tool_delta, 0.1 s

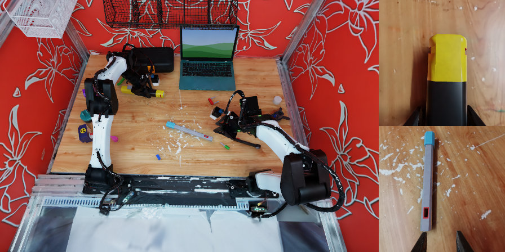R 128 781 395, -65 71 26, 36 -1 93, 31. L -204 854 636, 50 86 -8, -12 -2 -99, 49. Camera 869, 1 89 46, 100 -1 0

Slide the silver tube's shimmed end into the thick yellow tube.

R500500500500500500499 L502498497502498501501
